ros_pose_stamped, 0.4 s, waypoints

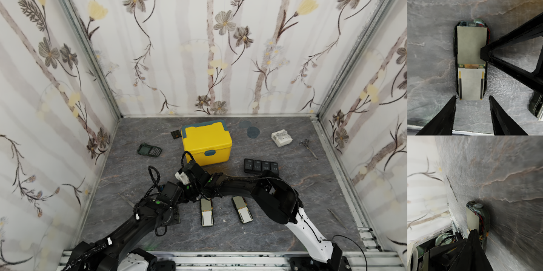R 262 233 32, -12 81 -58, 7 -58 -81, 0. L 184 241 36, 22 2 -98, 17 -99 2, 54. Camera -100 94 904, 63 0 -78, -2 -100 -2
right_pose: {position: {x: 0.2624, y: 0.2327, z: 0.0318}, orientation: {x: -0.887, y: -0.057, z: 0.039, w: 0.457}}
right_gripper: {position: 0.0000}
left_pose: {position: {x: 0.1841, y: 0.2407, z: 0.0355}, orientation: {x: 0.990, y: 0.084, z: 0.110, w: 0.000}}
left_gripper: {position: 0.0537}

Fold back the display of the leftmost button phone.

right_pose: {position: {x: 0.2628, y: 0.2359, z: 0.0314}, orientation: {x: -0.886, y: -0.057, z: 0.036, w: 0.459}}
left_pose: {position: {x: 0.1803, y: 0.2437, z: 0.0308}, orientation: {x: 0.991, y: 0.085, z: 0.104, w: -0.007}}
left_gripper: {position: 0.0540}
